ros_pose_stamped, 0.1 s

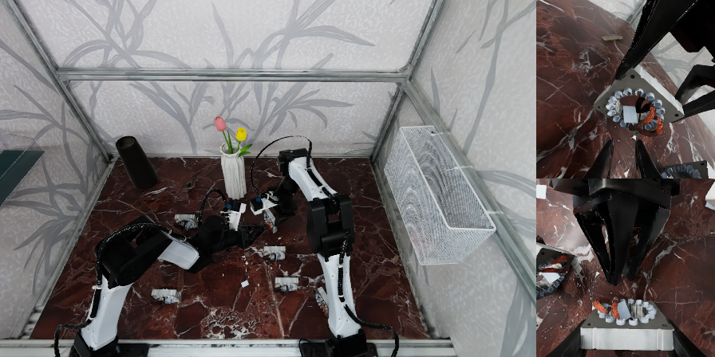R 397 -130 80, -21 38 -90, 87 49 0, 67. L 365 -86 45, 47 -84 -29, -54 -53 65, 20. Camera -102 -110 867, 64 -1 -76, 0 -100 1
right_pose: {position: {x: 0.3972, y: -0.1298, z: 0.0800}, orientation: {x: -0.492, y: -0.842, z: -0.112, w: 0.193}}
right_gripper: {position: 0.0672}
left_pose: {position: {x: 0.3655, y: -0.0865, z: 0.0453}, orientation: {x: 0.792, y: -0.124, z: 0.368, w: 0.470}}
left_gripper: {position: 0.0204}

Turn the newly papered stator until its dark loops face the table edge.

right_gripper: {position: 0.0570}
left_pose: {position: {x: 0.3636, y: -0.0786, z: 0.0646}, orientation: {x: 0.779, y: -0.130, z: 0.382, w: 0.480}}
left_gripper: {position: 0.0201}
